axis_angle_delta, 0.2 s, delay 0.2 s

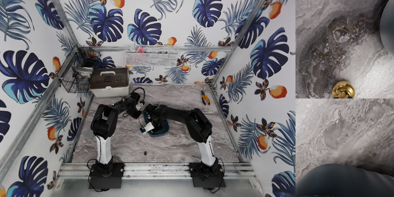R 257 18 26, -10 17 -98, 88 48 0, 27. L 374 149 33, 15 -12 -98, -61 -79 0, 12. Camera -127 58 887, 62 0 -78, 0 -100 0

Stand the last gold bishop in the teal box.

right position: -0.7 0.1 6.8; rotation: -0.05 -0.12 -0.99 1.9; gripper: 2.8
left position: -0.3 -0.8 6.8; rotation: 0.08 -0.07 -0.99 2.9; gripper: 0.6
